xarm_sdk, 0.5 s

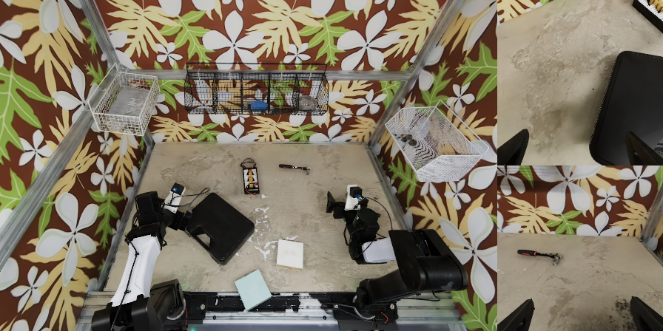R 359 -291 117, 99 3 -16, 3 -100 3, 95. L 297 326 123, 72 -12 -68, -34 -92 -20, 95. Camera -117 67 883, 63 0 -78, 0 -100 0
right.set_servo_cartesian([358.6, -291.1, 117.0, 170.3, -80.6, 11.5])
right.set_gripper_position(850)
left.set_servo_cartesian([297.5, 326.5, 122.8, -163.3, -44.7, -32.4])
left.set_gripper_position(850)

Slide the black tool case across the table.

left.set_servo_cartesian([247.9, 307.6, 109.4, -180.2, -40.8, -40.1])
